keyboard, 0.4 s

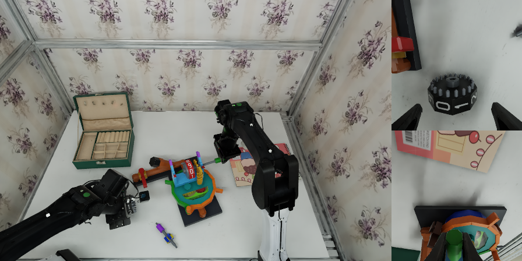R 112 728 482, -9 100 -4, 35 0 -94, 18. L -237 797 323, 15 93 34, 27 29 -92, 88. Camera 867, 1 76 65, 100 -2 0

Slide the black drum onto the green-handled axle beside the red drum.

R> x18 L> d3 f14 w5
